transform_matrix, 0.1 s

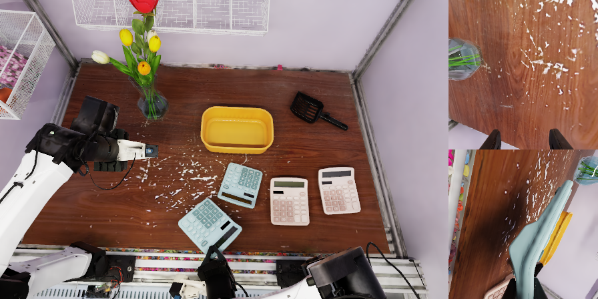R 42 -23 106, 80 15 -58, 52 33 79, 15. L 281 227 191, 39 -5 -92, -92 0 -39, 44. Camera -19 -35 840, 44 -1 -90, 2 -100 2
right matrix: -0.305 0.517 0.800 0.042 0.934 0.325 0.146 -0.023 -0.185 0.792 -0.582 0.106; gripper: 0.015
left matrix: -0.024 -0.923 0.385 0.281 -0.999 0.005 -0.050 0.227 0.044 -0.386 -0.921 0.191; gripper: 0.044

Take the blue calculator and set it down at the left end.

right matrix: -0.173 0.574 0.800 0.052 0.985 0.116 0.130 -0.027 -0.018 0.811 -0.585 0.153; gripper: 0.000
left matrix: 0.002 -0.915 0.403 0.274 -0.994 -0.044 -0.095 0.213 0.105 -0.401 -0.910 0.203; gripper: 0.046
